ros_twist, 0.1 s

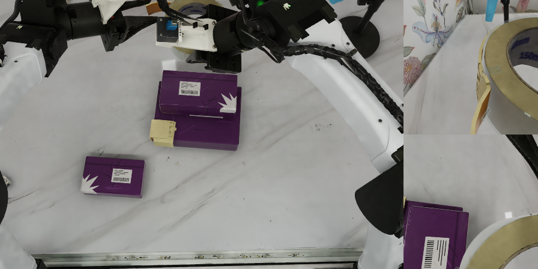R 389 10 221, 22 58 -78, 96 -1 27, 26. L 474 90 220, 37 -87 -32, -92 -32 -21, 35. Camera -1 5 851, 35 -1 -94, -2 -100 0

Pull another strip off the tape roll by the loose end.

right_twist: {linear: {x: 0.000, y: 0.000, z: 0.000}, angular: {x: 0.00, y: 0.00, z: 0.00}}
right_gripper: {position: 0.000}
left_twist: {linear: {x: 0.004, y: -0.002, z: 0.000}, angular: {x: 0.00, y: 0.00, z: 0.00}}
left_gripper: {position: 0.034}
